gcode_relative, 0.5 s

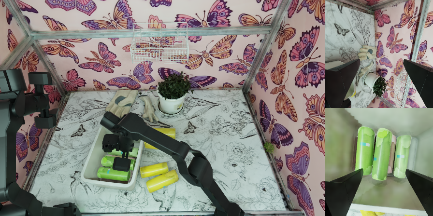R 235 115 146, 1 27 -96, 100 -6 0, 81. L 357 340 374, 78 -2 -62, 62 -3 78, 86. Camera -121 -52 883, 63 0 -77, -2 -100 -1

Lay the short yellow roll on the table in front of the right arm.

T1 G91 G1 X-3.1 Y-23.7 Z16.8 A3.3 B-0.4 C4.8 S80.6
